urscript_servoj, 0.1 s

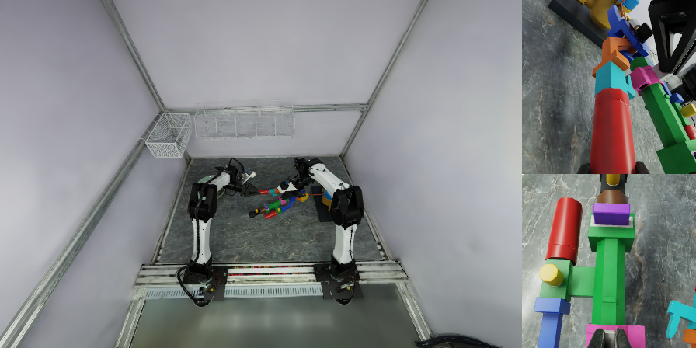R joints 16 117 100 -80 -47 -101, 320 -77 147, -28 69 -67, 92 40 2, 8. L joints -12 129 93 -52 75 44, 380 59 110, -20 -95 -25, -74 -2 67, 24. Camera -108 38 889, 62 0 -78, -2 -100 -1
servoj([0.2874, 2.0465, 1.7461, -1.4047, -0.8282, -1.7674]) # right
rq_move(233) # right
servoj([-0.2090, 2.2443, 1.6269, -0.8991, 1.3042, 0.7618]) # left
rq_move(189) # left

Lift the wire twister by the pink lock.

servoj([0.2875, 2.0131, 1.7068, -1.3033, -0.8357, -1.6021]) # right
rq_move(255) # right
servoj([-0.2074, 2.2550, 1.6485, -0.9192, 1.3117, 0.7655]) # left
rq_move(255) # left
